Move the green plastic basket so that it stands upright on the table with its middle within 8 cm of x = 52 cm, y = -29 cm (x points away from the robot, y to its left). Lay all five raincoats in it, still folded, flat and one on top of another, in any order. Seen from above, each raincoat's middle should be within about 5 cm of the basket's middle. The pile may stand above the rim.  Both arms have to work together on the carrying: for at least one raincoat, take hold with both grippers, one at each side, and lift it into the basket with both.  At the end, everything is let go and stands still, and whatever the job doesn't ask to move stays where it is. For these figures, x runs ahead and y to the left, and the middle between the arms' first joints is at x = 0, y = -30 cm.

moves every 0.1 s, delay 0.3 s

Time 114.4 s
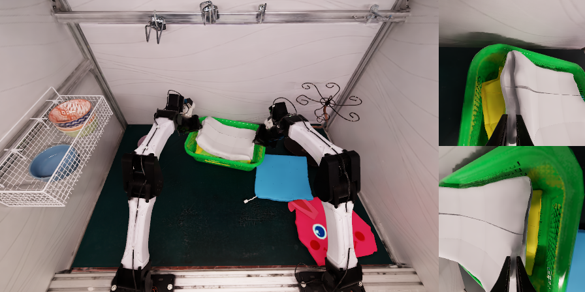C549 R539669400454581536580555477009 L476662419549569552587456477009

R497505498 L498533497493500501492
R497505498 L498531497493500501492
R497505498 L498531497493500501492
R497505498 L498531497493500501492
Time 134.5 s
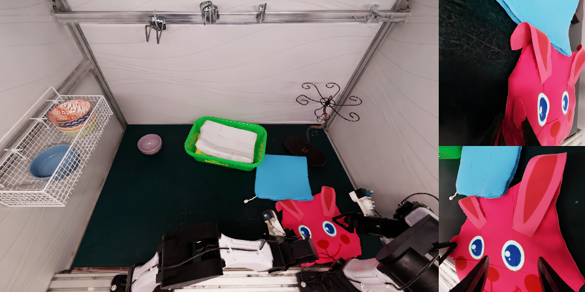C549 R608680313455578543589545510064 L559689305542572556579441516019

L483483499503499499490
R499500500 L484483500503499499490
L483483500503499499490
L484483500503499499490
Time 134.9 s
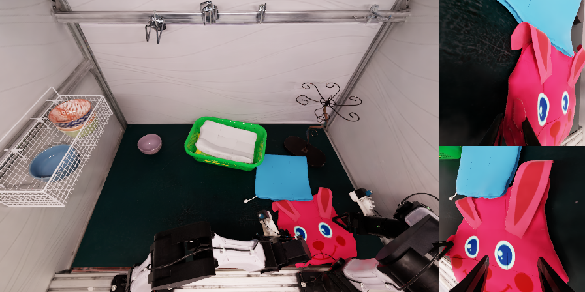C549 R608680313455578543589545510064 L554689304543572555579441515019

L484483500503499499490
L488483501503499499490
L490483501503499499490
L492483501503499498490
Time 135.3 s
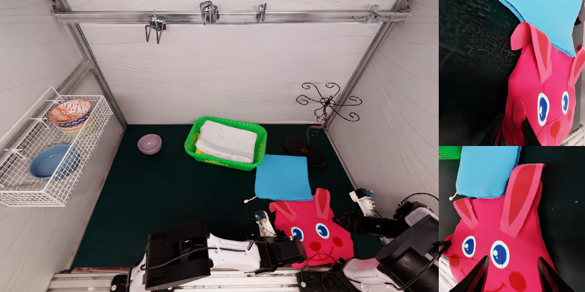C549 R608680313455578543589545510064 L552689304543572555580441515019

L492483501503499498490
L492483501503499498490
L493482501503498499490
L495483501503498498490
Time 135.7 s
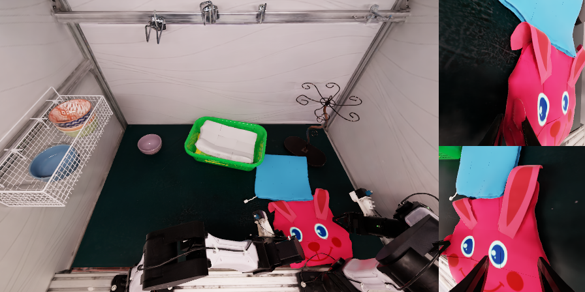C549 R608680314455578543589545510064 L550689304543572554580441514019

L500484502503498497490
L503486503503498496490
L506487503503498495490
L507488503503498495490
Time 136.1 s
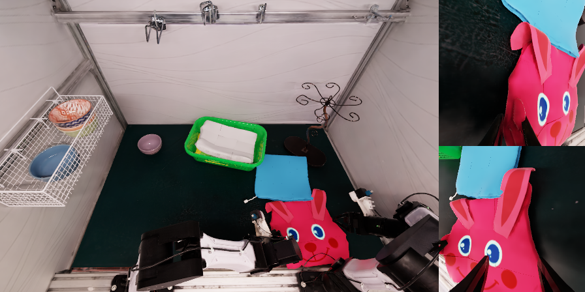C549 R608680314455578543589545510064 L547688304541574554582444514019

L507489503502499495490
L507490503502499495490
L507491503501499495490
L507493502501499496490
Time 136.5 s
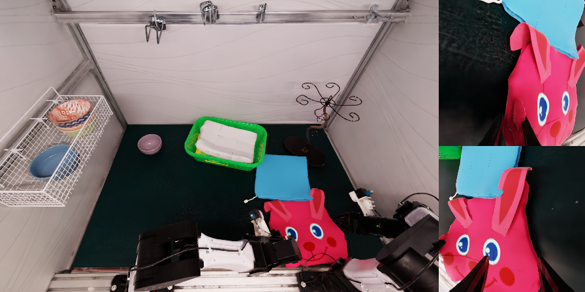C549 R608680314455578543589545510064 L546687304540573555582444514019

L506495502501499497490
L505496501
L504497501
L503498500
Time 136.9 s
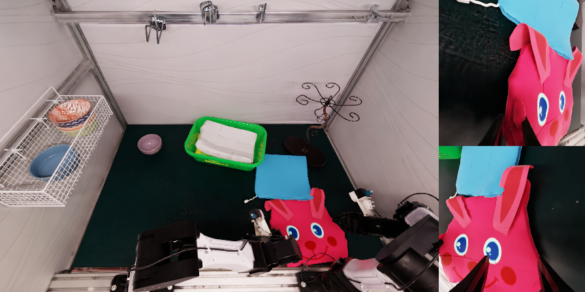C549 R608680313455578543589545510064 L547686305541572556581442514019

L503498500
L503499500
L502499500
hold
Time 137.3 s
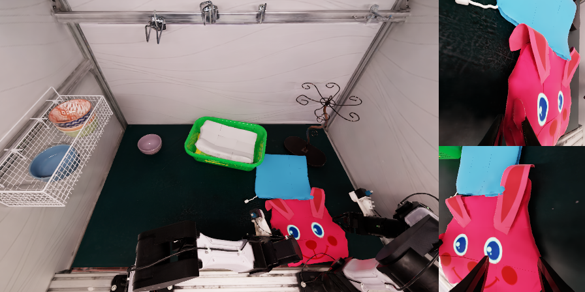C549 R608680313455578543589545510064 L548685305542571557580441514019

L500502499
L500502499
R500501503501498500500 L500502499
R499502506501496500500 L500502500
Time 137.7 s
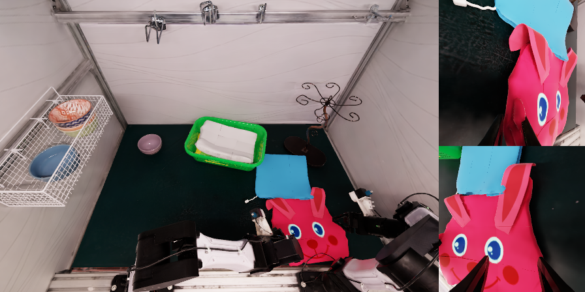C549 R608680314455578543589545510064 L548684305542570557579440514019

R499503508501495500500 L499502499
R500503508500496501500 L499503500
R503503509501496500500 L499503500
R504503511501496500500 L499503499
R505502513502495499500 L499503499
R506502512502495499500 L499502499
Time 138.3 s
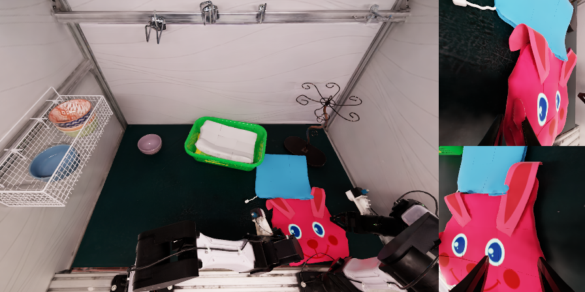C549 R606681315453578540588546514064 L548684305543570557579440514019

R506503509502496499500 L499502499
R506505507502497499500 L499502500
R505507507502498499500 L499502499
R504506506 L499502499
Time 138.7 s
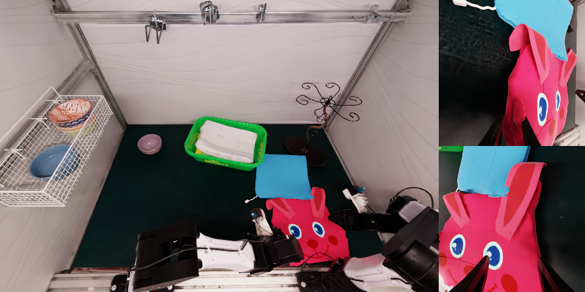C549 R606682317451578539587546517064 L548684305543570557579440514019

R504507505 L499502500
R502509503 L499502500
R501511502 L499502500
R500510501 L499502499
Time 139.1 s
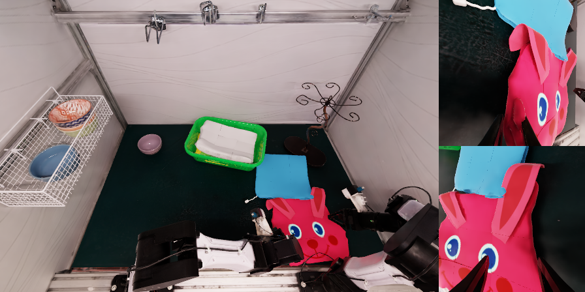C549 R607684318452578539587545519064 L548684305543570557579440514019

R500510501 L499502499
R500511501 L499502499
R500512500 L499502500
R500511501 L499502500
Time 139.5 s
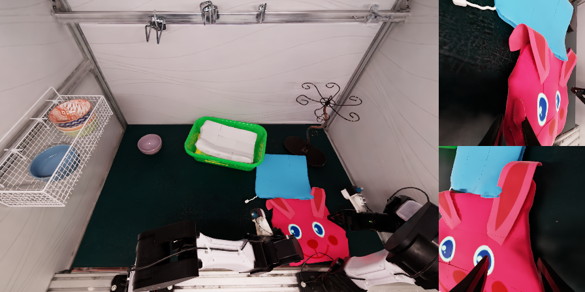C549 R608686318452578539588545519064 L548684305543570557579440514019

R500510501 L499502499
R500511501 L499502499
R500512501
R500511501
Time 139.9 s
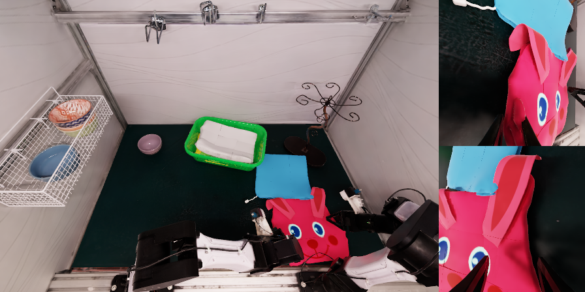C549 R608689318452578539587545519064 L548684305543570557579440514019

R500510501
R500510501
R500512500
R500500500500500500500
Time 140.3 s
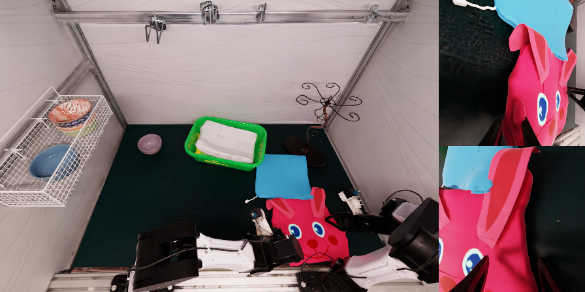C549 R608691318452578539587545519064 L548684305543570557579440514019

R500500500
hold
hold
hold
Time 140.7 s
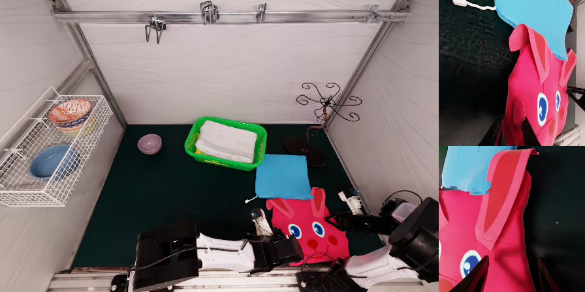C549 R608692319452578540587545519064 L548684305543570557579440514019

R498501498499499500460
R496501496499499500460
R493504495498499502460
R491508493497499503469 L505496500
R492511493496499503471 L506496500
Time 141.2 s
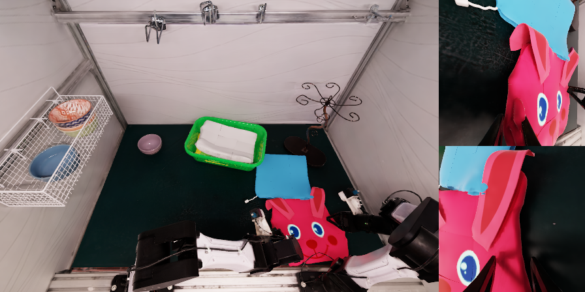C549 R609692319453578541588543520039 L547685305541571557580442515019

R492511492496498503472 L506496501500500497490
R491511492496498503472 L506496500500501497490
R491511492496498503490 L506496500
R491511492496498503490 L506496500
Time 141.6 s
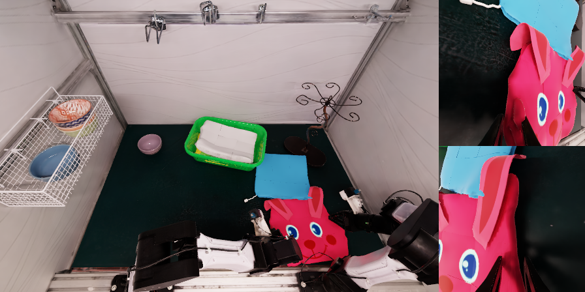C549 R609691320454578542589542520029 L547686305540572557581443515019

R491511492496498503490 L505496500
R491511492496498503490 L505496500
R491511492496498503490 L505496500
R491511492496498503490 L505496500
R491511492496498503490 L505496500
R491511492496498503490 L505496500
R491511492496498503490 L505496500
R491511492496498503490 L505496499
R491511492496498503490 L506496499
R491511492496498503490 L505496499
R491511492495498503490 L505496500
R491511492495498503490 L505496500
R491511492495498503490 L505496500
R491511492495498503490 L505496499
R491511492495498503490 L506496499
R491511492495498503490 L505496499
R491511492495498503490 L505496500
R491511492495498503490 L505496500
R493503489495499503490 L507494498500501497490
R494494487495499503490 L509491496500501497490
R497480483495500503490 L511487495500502497490
R498469479495500503474 L513484493500503497490
R497475479494500503477 L514483493500503497490
R497470477494501504481 L512474492500504498490
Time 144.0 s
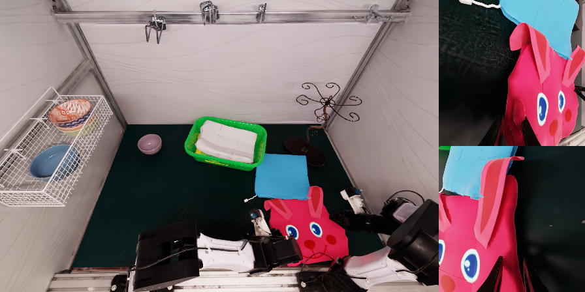C549 R609689320454577543589542520026 L547686305540572557581443514019

R497463477495502505483 L507467492500504501490
R494449477496504507484 L502454495501506503490
R489441478496505509484 L498442497501507504490
R479438484497506511490 L488434506502508504490
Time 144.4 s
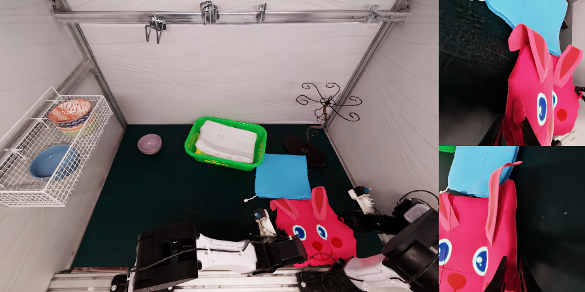C549 R613681316458580544591538518018 L552681303546569556578439512019

R473437491497507513490 L481433514502509505490
R462442503498508514490 L469442526502510507490
R456447511497508513490 L464446533503511507490
R453460515497508513490 L462457535503510507490
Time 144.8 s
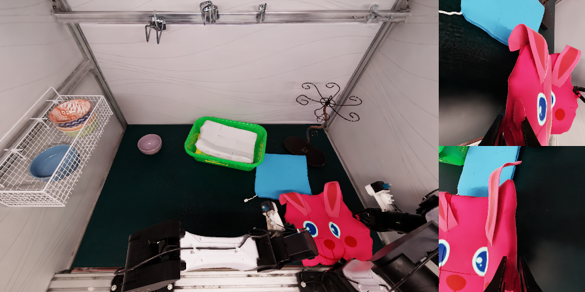C549 R616662314464579549593534512018 L554663305551567554577436506019

R456468517497509515490 L463469535503509507490
R460475518497510515490 L465481533503507507490
R470483511497508514490 L474492522502505507490
R470484513498508513490 L473496522502504507490
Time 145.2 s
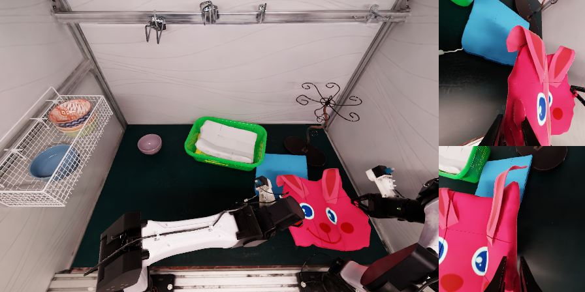C549 R607649320467578552594533510018 L547648316556565551577436498019

R467483516499507512490 L471498525501504507490
R462481523500505511490 L465496532501504506490
R468484516500505511490 L472499521501503506490
R469486516500505512490 L472501521501503506490
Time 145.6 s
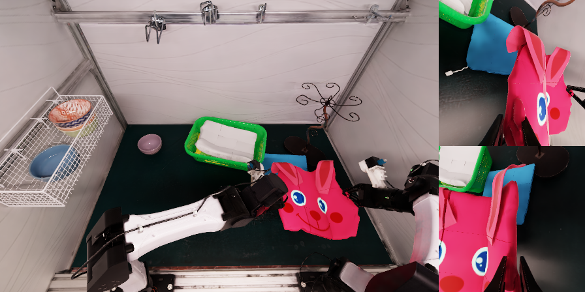C549 R602647326468578554594535504018 L542644324558565550577437493019

R468486519501505510490 L470503524501503506490
R463484527503504509490 L465503531501503505490
R469485520503503510490 L472504521500502505490
R471487521503503510490 L473504520500502505490
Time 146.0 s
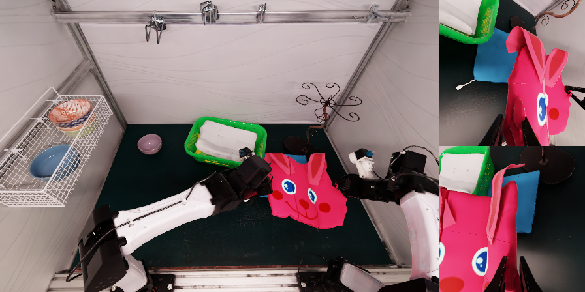C549 R595645333470578555593536500018 L535641335559564549577437488019

R469488524503502509490 L472505523501502505490
R463488532504500508490 L467504530501502504490
R470488526504500508490 L475504522500502504490
R472486527505501507490 L476504523500502503490
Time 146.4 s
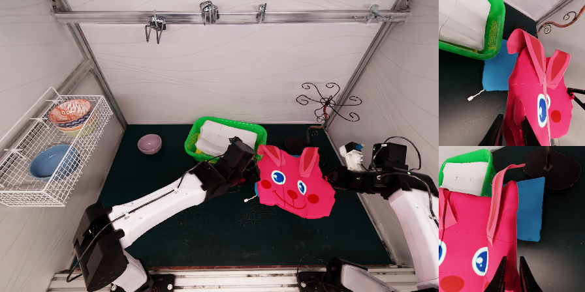C549 R589644339472577557593537496018 L528640343560563549577438486019

R471483530506501506490 L475503527501502503490
R467482538508501505490 L471503535501502503490
R474481533508500505490 L478501526501501503490
R474480532508500505490 L478500527501501503490
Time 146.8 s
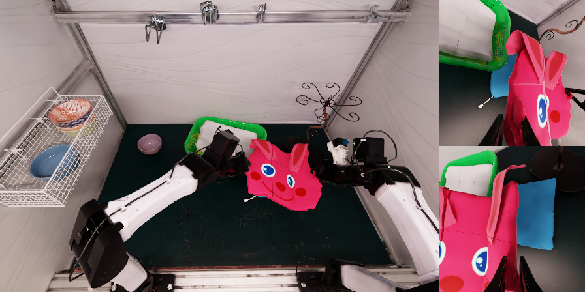C549 R581645345471577556592539493018 L521640351561563547577438482019

R472480533508500504490 L476499528501501503490
R466479540509500504490 L471499535501501503490
R473480533508499504490 L476502525500500503490
R473481532508500504490 L476503525500500503490
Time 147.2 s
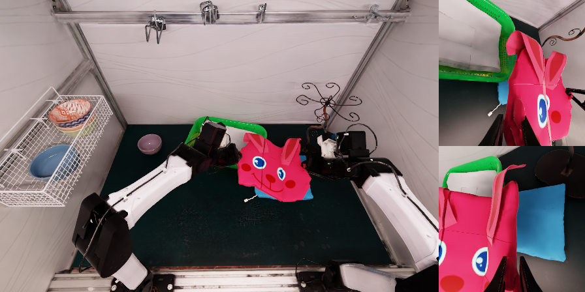C549 R575646353472577558591540491018 L515640360563562547576438479019

R471481532508500504490 L474502527500501503490
R465481539509500503490 L470500534
R471481532508499503490 L475501525
R472482532508499503490 L475502524499500503490
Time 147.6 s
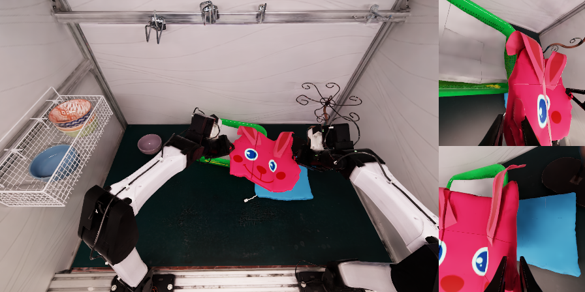C549 R569645361474576560591540489018 L509640370564561547575439476019

R470483532507499503490 L475501525500501503490
R465483538508499503490 L470499533
R470484531507499503490 L475502523
R470485530507499503490 L475503523499500502490
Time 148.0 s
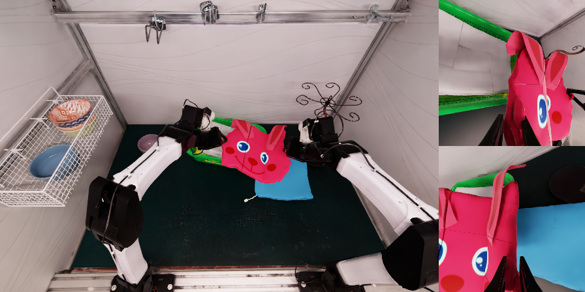C549 R562644369476574562591539488018 L502640379565560547575439474019

R469485530506499503490 L474502524499501502490
R464486537507499503490 L470499532
R470487528506498503490 L476502522
R470489527506498503490 L476504520497501502490
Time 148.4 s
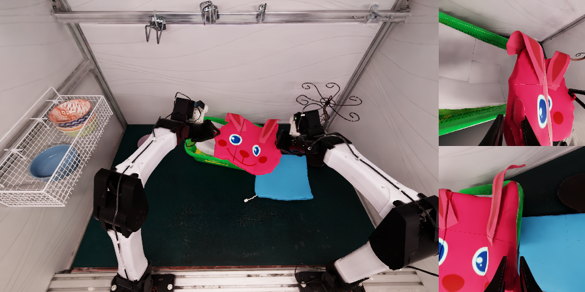C549 R556644378478573565591539487018 L495640389566559547575440471018

R470490527505498502490 L477503520497501502490
R467489531505499502490 L475501524498501501490
R470491525504498502490 L477504518497500501490
R473495519503498502490 L480508511495500501490
